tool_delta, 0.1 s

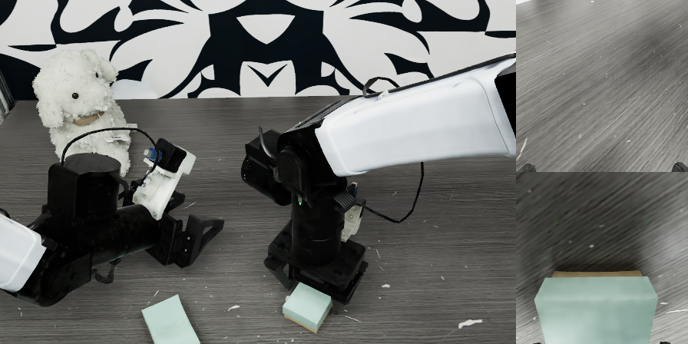R 54 537 370, 1 100 -2, 84 -2 -54, 68. L -107 490 477, 61 43 67, 74 0 -68, 77. Camera 570, -3 66 75, 100 4 0

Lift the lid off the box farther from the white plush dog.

R502498499501500500495 L500500500500500500499
